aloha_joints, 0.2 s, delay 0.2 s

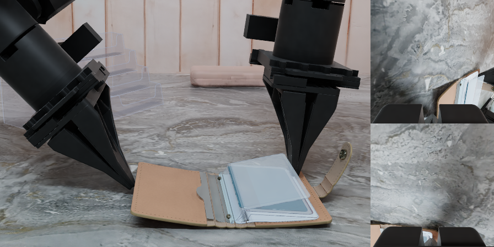R joints 25 104 65 -49 -7 24, 236 -154 20, -2 12 -99, 2 -99 -12, 0. L joints -37 105 51 -7 31 -48, 212 2 16, 2 -66 -75, 4 -75 66, 0. Camera -190 -52 187, 96 0 -29, 0 -100 0
[-0.640, 1.824, 0.884, -0.125, 0.544, -0.833, 0.00, 0.439, 1.807, 1.131, -0.863, -0.118, 0.419, 0.00]

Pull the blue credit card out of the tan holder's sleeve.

[-0.640, 1.824, 0.884, -0.125, 0.545, -0.833, 0.00, 0.438, 1.809, 1.127, -0.854, -0.130, 0.419, 0.00]
